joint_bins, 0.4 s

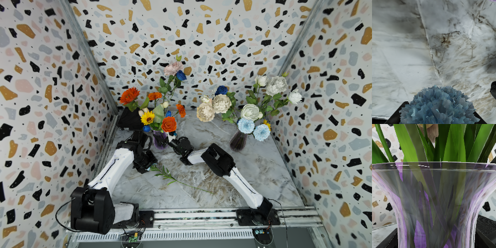R joints 48 153 96 76 -7 2, 431 202 148, 54 78 33, 82 -57 0, 75. L joints -9 75 54 -61 14 -47, 226 227 114, 11 -28 -95, 58 -76 29, 53. Camera -130 61 881, 64 -2 -76, -2 -100 1

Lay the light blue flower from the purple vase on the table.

128 128 128 128 128 128 189 138 168 130 137 137 128 131
